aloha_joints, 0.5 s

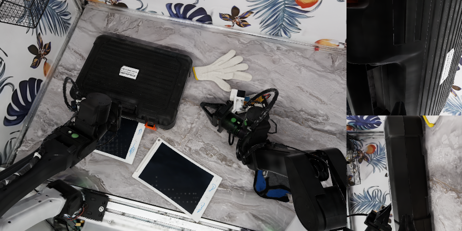R joints 24 117 43 58 -38 80, 382 -26 71, 45 86 -22, -11 -19 -97, 0. L joints -16 69 27 -1 -11 -100, 321 250 81, 74 0 -67, 67 -2 74, 0. Camera 93 9 752, 32 8 -94, 23 -97 0
[-0.283, 1.206, 0.475, -0.015, -0.200, -1.739, 0.00, 0.415, 2.044, 0.743, 1.015, -0.661, 1.394, 0.00]

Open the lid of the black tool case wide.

[-0.267, 1.280, 0.427, 0.047, -0.220, -1.744, 0.25, 0.415, 2.044, 0.745, 1.021, -0.661, 1.397, 0.00]
